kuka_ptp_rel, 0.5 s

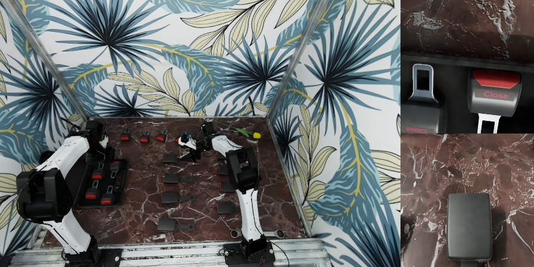R joints 16 130 95 -29 -57 -61, 439 -32 71, -1 87 -50, 100 0 -1, 73. L joints 2 106 85 -58 -5 -4, 388 332 96, 16 9 -98, 10 -99 -7, 65. Camera -74 -72 894, 61 -6 -79, -4 -100 4

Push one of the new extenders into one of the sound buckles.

R: GRIP(73.5)
L: PTP_REL {A1 -0.60, A2 2.35, A3 2.83, A4 -1.65, A5 1.27, A6 1.68}
L: GRIP(64.2)
